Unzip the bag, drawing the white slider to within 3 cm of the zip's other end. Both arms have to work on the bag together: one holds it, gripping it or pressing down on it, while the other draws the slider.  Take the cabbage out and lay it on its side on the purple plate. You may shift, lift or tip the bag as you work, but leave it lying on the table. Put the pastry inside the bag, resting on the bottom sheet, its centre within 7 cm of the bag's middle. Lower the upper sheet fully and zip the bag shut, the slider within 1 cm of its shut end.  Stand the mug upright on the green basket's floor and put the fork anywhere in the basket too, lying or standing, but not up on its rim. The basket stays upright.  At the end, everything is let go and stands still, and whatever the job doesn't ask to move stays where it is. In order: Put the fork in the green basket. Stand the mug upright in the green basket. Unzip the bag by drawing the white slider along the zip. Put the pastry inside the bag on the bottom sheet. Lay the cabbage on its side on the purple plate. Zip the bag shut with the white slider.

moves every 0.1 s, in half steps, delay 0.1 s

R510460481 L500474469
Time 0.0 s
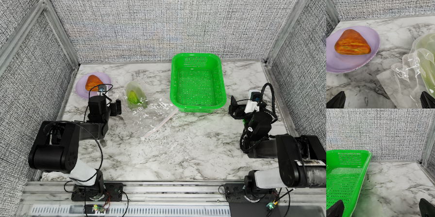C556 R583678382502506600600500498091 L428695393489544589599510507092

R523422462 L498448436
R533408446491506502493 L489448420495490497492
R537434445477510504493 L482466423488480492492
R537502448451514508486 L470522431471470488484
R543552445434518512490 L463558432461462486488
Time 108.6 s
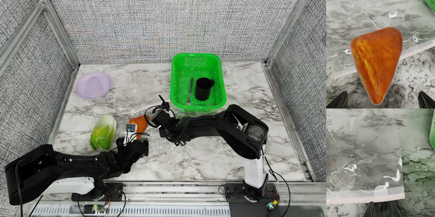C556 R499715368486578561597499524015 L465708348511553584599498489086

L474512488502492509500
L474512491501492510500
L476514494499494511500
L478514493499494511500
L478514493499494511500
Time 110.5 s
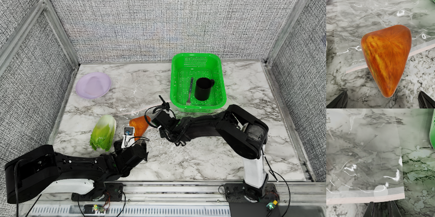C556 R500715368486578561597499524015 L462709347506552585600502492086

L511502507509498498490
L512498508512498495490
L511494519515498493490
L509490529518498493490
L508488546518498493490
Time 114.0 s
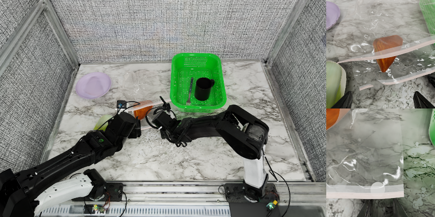C556 R501716367486577562597499524025 L456683356504565576600498497075

R497492508520500504500 L431520454448520513506
R497492508521500503500 L428504465455516509500
R495490510522500505500 L433490468457522505506
R496490511521500503500 L443494464456526504506
R496490511521500503500 L444496466456526504500
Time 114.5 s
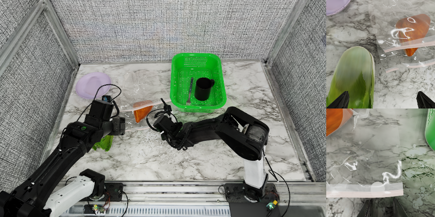C556 R501716367484571568597500523025 L439682355501581559600502495086

R496490511518500503500 L473500465466526500500
R496490511517500501500 L484502463470526499506
R496490511517500501500 L484498466475520498506
R496490511517500501500 L479494473476516497500
R495490510515500503500 L482494476479512497500
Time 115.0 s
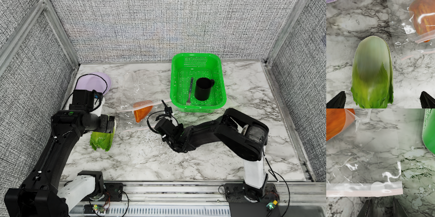C556 R501716367483567572597500523026 L431682353503589545599503488091

R493490511514500501500 L491494474482512497500
R493490511514500501500 L495494475483512496500
R492490509514500501500 L495492475486510496500
R491490511513500502500 L495492478486508496500
R489490509511500504500 L495492478486506496500
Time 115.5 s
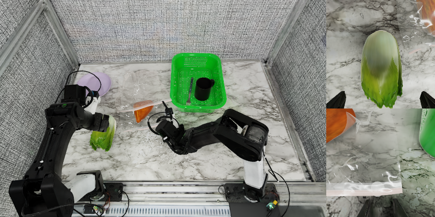C556 R502716367483564575597498523026 L426682353503592538599503484091

R491494508508500503500 L499492480488506495500
R494496505505500503500 L503494479490504495500
L510496478492504494500
L512496480492504494500
L511496482495502494500
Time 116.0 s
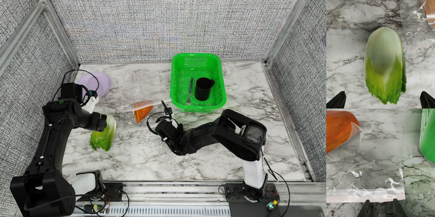C556 R500714369482560578597499523026 L424681352503594535598503482091

R502504499 L511494482495502494500
R502504499 L508496485495502494500
L507496489
L503496492
L502498496
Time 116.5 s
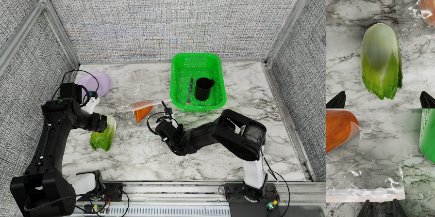C556 R500715369482560578597499523026 L426681350506594532598500481091

hold
hold
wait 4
R502504496499502498500 L500526518501496502500
R503508495499506498500 L502550533
R503508495 L502552533
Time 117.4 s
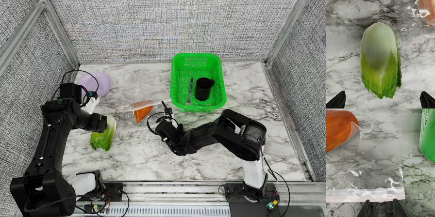C556 R500715368482560578597499523026 L426681351507594533598500481091

R505508496500508500500 L500570537498492501500
R504506499501510502500 L500572543501490502500
R504506499502508499500 L500576537501492502500
R504504499502506499500 L498574528501494502500
R504504502 L497564521503494503500
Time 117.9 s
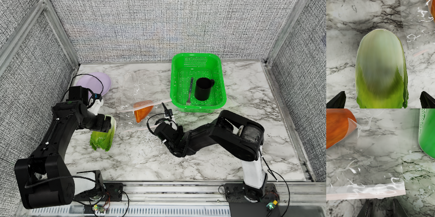C556 R501716368484560579598499520026 L426693356507595532598499483091

R504506502 L499562517503496503500
R504506502 L500546513
R504506502 L501546510
R503504500 L499544508
R503504500 L500548503
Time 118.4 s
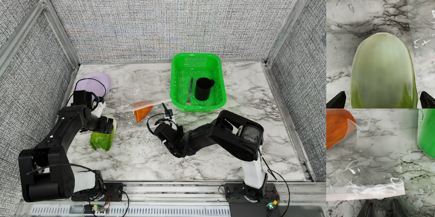C556 R501716368485559579598500519026 L426700359506594534599500483091

R504506499 L500540500
R503504497 L500534500
R503504497 L500534500
R503504497 L500538497
R503504497 L500540494496496501500
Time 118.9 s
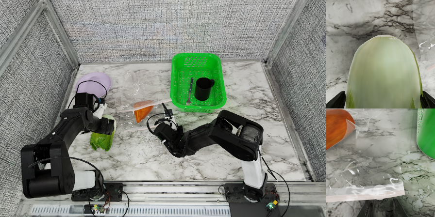C556 R501716368485559579598499518026 L426704360506594535599500483091

R503504497 L500540494496496501500
R503504497 L500536494496496501500
R502504499 L500530494497496503500
R502504499 L500526494497496503500
L499522493494496502500
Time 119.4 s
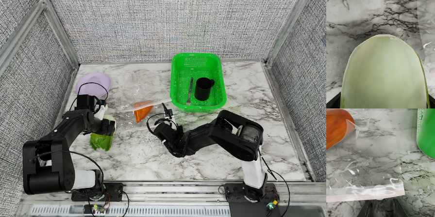C556 R501716368485559579598499518026 L426707360506594535599500483091

L501522492494496502500
L499522490494496502500
L501520492496496501500
L501516492
L499512493
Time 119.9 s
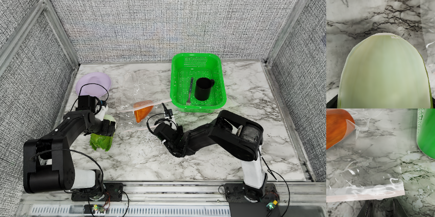C556 R501716368485559579598499518026 L426709360505594534599500484091

L500506497
hold
hold
hold
R500502500499500498491 L500500500498500501491
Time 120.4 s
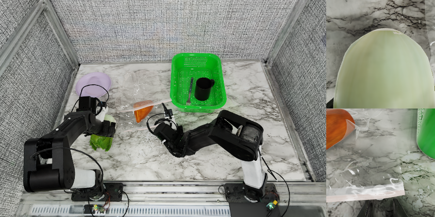C556 R501716368485559579598499518026 L426710360505594533599500485091

R500502500499500498491 L500500500498500501491
R502502499499500498485 L500500500500500500482
R503502497499500498487 L499498498500500500482
R503502497499500498489 L499498498500500500482
R503502497499500498493 L499498498500500500482
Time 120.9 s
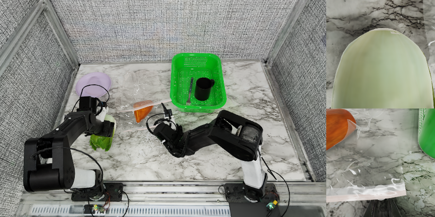C556 R500716368485559579598499519014 L426710360505594533599500485076

R503502497499500498493 L499498498500500500491
R503502497499500498493 L499498498500500500491
L499498498500500500491
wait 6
L500466500
L500432500
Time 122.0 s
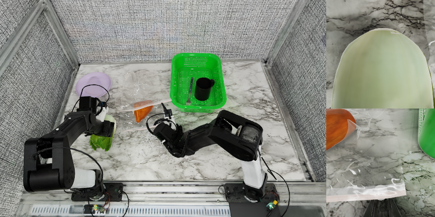C556 R500716368485559579598499519015 L426710359505594533599500485076

L489408512
L478400527
L459428538
L449456541
L445478550495506497490
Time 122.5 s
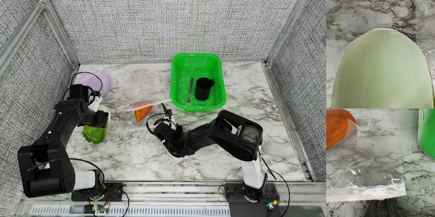C556 R500716368485559579598499519015 L421695364503594535599502487076

L446482557497508497490
L447476564500508497490
L445474568503508497490
L462480554505508496490
L464486557505506496490
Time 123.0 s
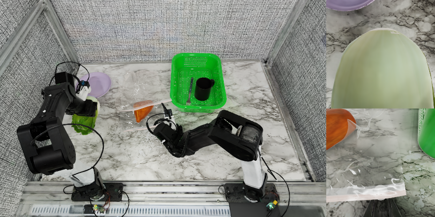C556 R500716368485559579598500518015 L407691375502595532599502488076

L465488561505504496490
L458486578
L459490588506496498490
L467494591506492498490
L475498590505490496490
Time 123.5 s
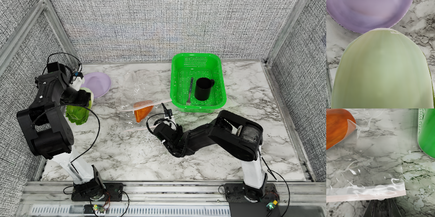C556 R500716368485559579598499518015 L400689386502595532599502489076

L484504592505484496490
L490508593506480498490
L498512596506476498490
L501510572506482498490
L500508577507480499490
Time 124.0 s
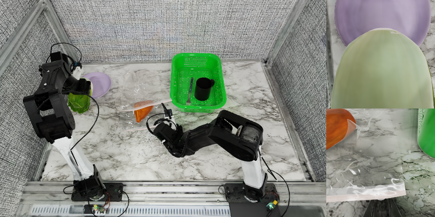C556 R500716368486559579598499518015 L397691403500594534600501497076

L496510582507476499490
L498510599508474501490
L501512581507480499490
L503516566504480499490
L499512554503482497490
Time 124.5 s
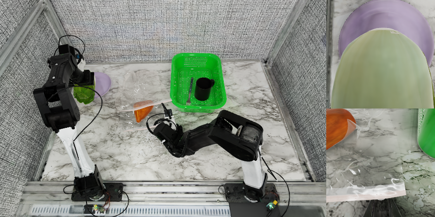C556 R500716368486559579598499518015 L398693418496593537600501509076

L497508555504482499490
L500510550504486499490
L503514540502488499490
L503512534502490499490
L502512533502492499490
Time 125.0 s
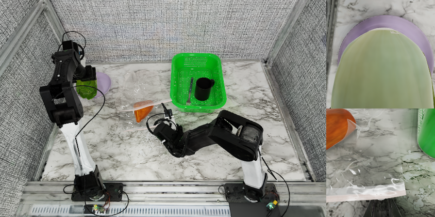C556 R500716368486559579598499518015 L397693425493592538599500516076

L502512530503492500490
L502512530503492500490
L502512530503492500490
L503510529503494500490
L503510521
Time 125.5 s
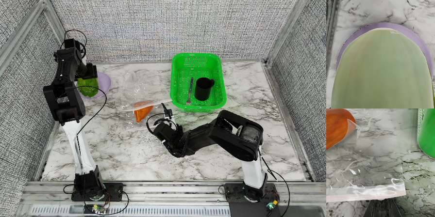C556 R500716368486559579598499518015 L397694429492592538598500520076

L502510514
L502508514
L502508514
L500508516
L502508514
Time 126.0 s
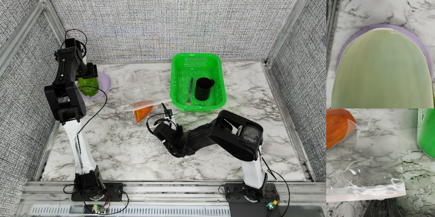C556 R500716368486559579598499518015 L397694429492592537598500521076

L500506513
L501500510
L498494507
L498494507
L498494504
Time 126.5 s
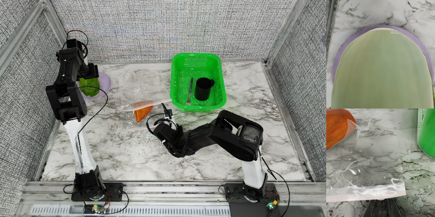C556 R501716368486559579598499518015 L398696431492592537598500522076

L498496501
hold
hold
hold
hold
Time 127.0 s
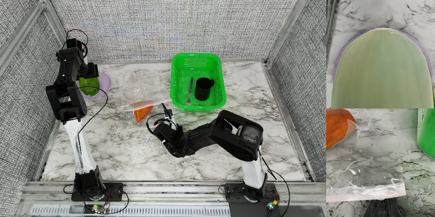C556 R501716368486559579598499518015 L398695431491592539598500522076

L498518507
L496534514
L494546518
L496544514
L498540513
L496530511
L496528511
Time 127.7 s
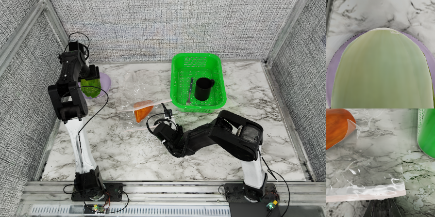C556 R501716368486559579598499518015 L397701434491592539598500522076

L498532507
L498532504
L498534501
L500538497
L500542494
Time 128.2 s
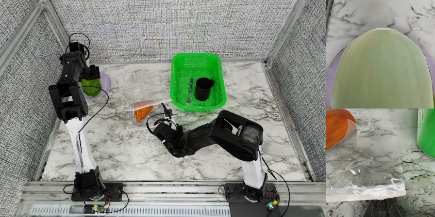C556 R501716368486559579598499518015 L397703435491591540598500522076

L500540494494500500490
L500530494494500500517
L500522497497500500517
L499522496496500498512
L500524494
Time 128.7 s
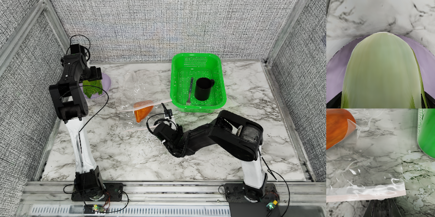C556 R501716368486559579598499518015 L396705436491591541598500522091

L502524490493500498500
L502524490493500498500
L502522490493500498500
L501518492
L502510493
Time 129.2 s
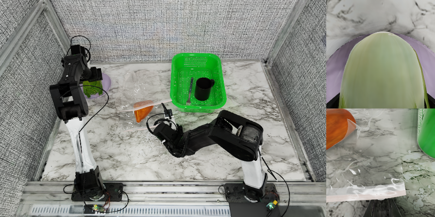C556 R501716368486559579598499518015 L397707435491592539598500522091

L500504494
L500500494
L502500496
hold
hold
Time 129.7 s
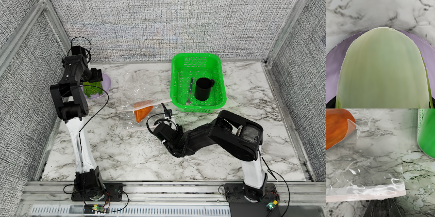C556 R501716368486559579598499518015 L397708435491592538598500522091

hold
L502468487
L505438478
L510408468504502502500
L514374467511504501500
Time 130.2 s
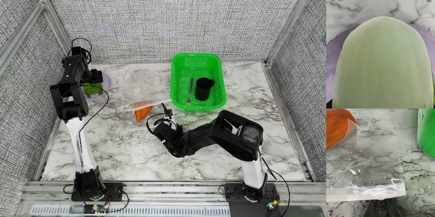C556 R501716368486559579598499518015 L397709432492594534598500522091

L528350474524512503491
L540344482532520504491
L555358487541530505482
L567366501548536504482
L575376507551540504482
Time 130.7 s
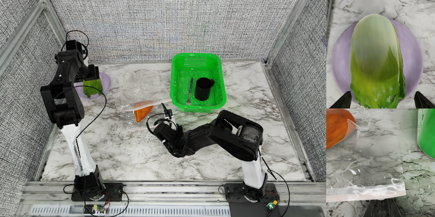C556 R501716368486559579598499518015 L404689423495590543599499513069

L580376516554542504482
L587386518549542505482
L593398520545540504482
L578414520538532502488
L580430516533530501486
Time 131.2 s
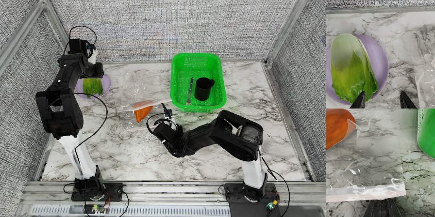C556 R501716368486559579598499518015 L418678422506581558600498493040

L583440514527530501490
L586442511525530502495
L596444510524530500491
L596446510524528500491
L597448509523528499495
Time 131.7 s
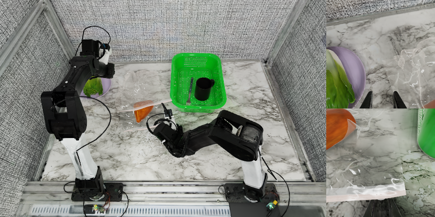C556 R501716368486559579598499518015 L434678423516578560597498478022

L570448511523522499500
L570450511521522497491
L574454510521522497491
L590458510520526499495
L576460509519522497500
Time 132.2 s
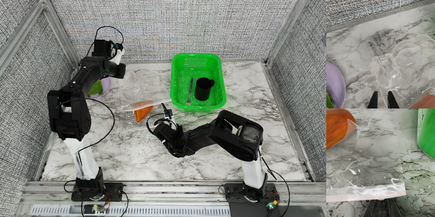C556 R501716368486559579598499518015 L450677422524576560594498465012

L577466507516524497495
L577472510516524497495
L587476512516524497500
L581488494513522500496
L572496473508518501500
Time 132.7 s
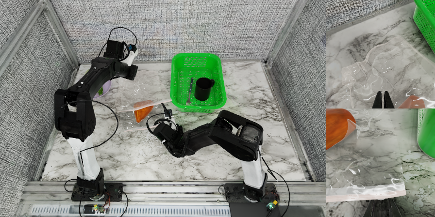C556 R501716368486559579598499518015 L463678420531576557589498454002

L546506455504512505500
L527512443500506506500
L513482463508504503500
L512474471508502503500
L510476478508500503500
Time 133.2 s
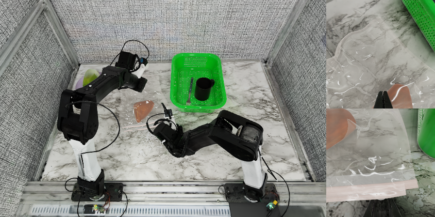C556 R501716368486559579598499518015 L471689409532582548586497448000

L512488474505500506500
L510484481505500503500
L507482489507500502500
L503480495508498501500
L503486492506498500500
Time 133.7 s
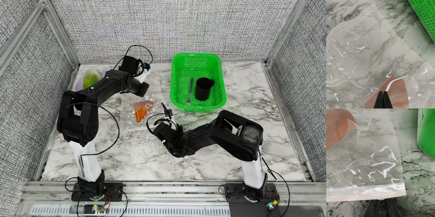C556 R501716368486559579598499518015 L472693405529584545585499448000

L505490490
L505496490
L504502489
L505506488
L505512488
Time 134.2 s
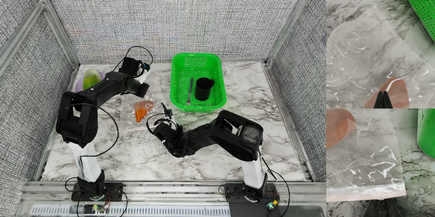C556 R501716368486559579598499518015 L472693405528583547586500449000

L505514485
L504514486
L505514485
L505514485
L505514485
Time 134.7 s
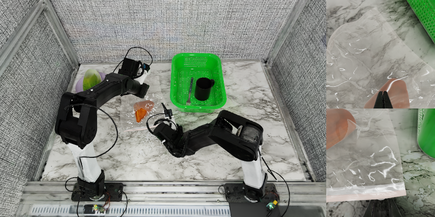C556 R501716368486559579598499518015 L472693405528582549586501449000

L504514486494502502500
L505514485494502502500
L504514486494502502500
L504514486494502502500
L504514486494502502500
L501514486493502501500
L501512489494502500500
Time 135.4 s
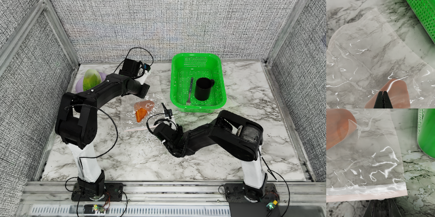C556 R501716368486559579598499518015 L473693405528582550586502449000

L501512489494502500500
L501512489494502500500
L501512489493502501500
L501512489493502501500
L501512489493502501500
L501512489493502501500
L501512489493502501500
L501512489493502501500
L501512489493502501500
R492492499 L501512489493502501500
R482482497 L501510489493502501500
R454482492 L501510489493502501500
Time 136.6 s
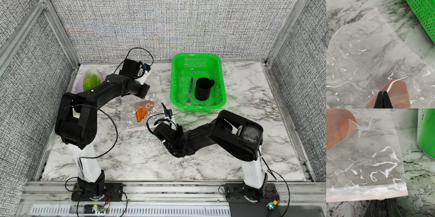C556 R500716368486560579598499518015 L473693405528582551586502449000

R427482489 L501510489493502501500
R400484485 L501510489493502501500
R388482486502496506490 L501512489493502501500
R500500500500500500490 L502512490493502501500
R500500500 L501512492494502500500
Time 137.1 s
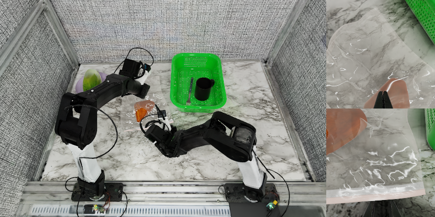C556 R492716366490560579599496515015 L473693405528582550586502449000

R517500498 L499512490493502501500
R509500498 L495510494
R507500499 L493510495
R507500499 L493510495
R506494500500498503490 L493510495
R504486499501496504490 L493510495
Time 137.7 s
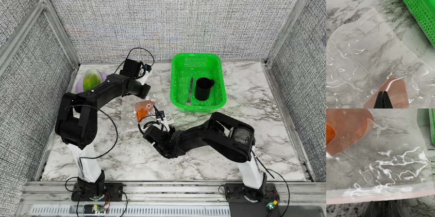C556 R493716365489560579599497516015 L474693404529582549585501448000

R497482500501494504490 L493510495
R489480499502496506490 L492510497
R477480498501496504490 L489510499
R469480498501496504490 L490510501
R472480501501498504490 L490510498
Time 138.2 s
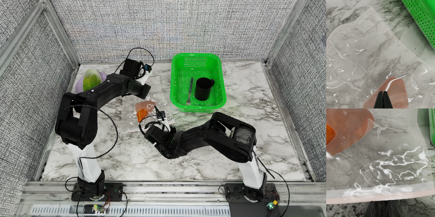C556 R494716365488560579598497517015 L474693403530582548585500447000

R466480500502498506490 L490510501
R460480500504498507490 L490510501
R455480499504496507490 L490510501
R452480499504496507490 L490510501
R446480499505496509490 L493510501
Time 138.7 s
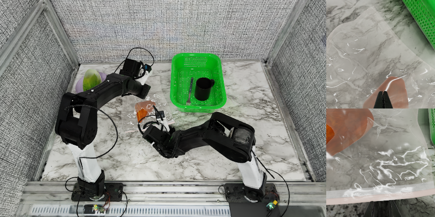C556 R493716365490561578599496516015 L474693403530583548585500447000

R446480499505494509490 L493510501
R450480500505494509490 L493510501
R456480501505494509490 L493510501
R459480501505494509490 L493510501
R459480501505494509490 L493510501
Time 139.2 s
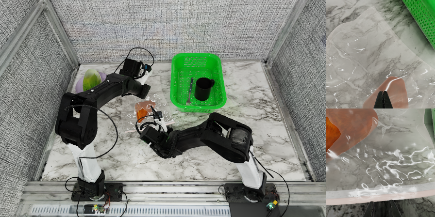C556 R491716365491562578599495515015 L474693403530583548585500447000

R459480501506494510490 L493510501
R459480501506494510490 L493510501
R463480503505494509490 L493510501
R463480503505494512490 L493510501
R464480501505494512490 L493510501
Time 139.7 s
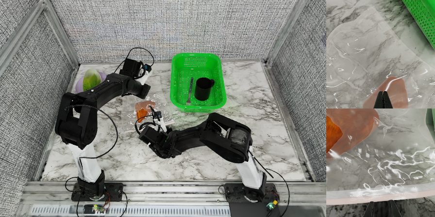C556 R490716364491562578599495515015 L474693403530583548585500447000

R467482502503494510490 L493510501
R473482502505494509490 L493510501
R473482502505494509490 L493510501
R476484502502494509490 L493510501
R479484503502496509490 L492510499
